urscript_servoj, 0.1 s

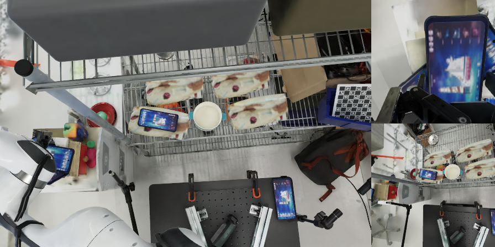R joints 59 36 -5 -71 4 110 155, 421 615 343, 1 7 -100, 98 -20 0, 88. Camera 339 165 1311, 19 0 -98, -1 -100 0
servoj([1.0305, 0.6323, -0.0940, -1.2425, 0.0748, 1.9199, 2.7014])
rq_move(0)

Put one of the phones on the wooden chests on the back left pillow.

servoj([1.0308, 0.6376, -0.0938, -1.2369, 0.0753, 1.9203, 2.7018])
rq_move(12)
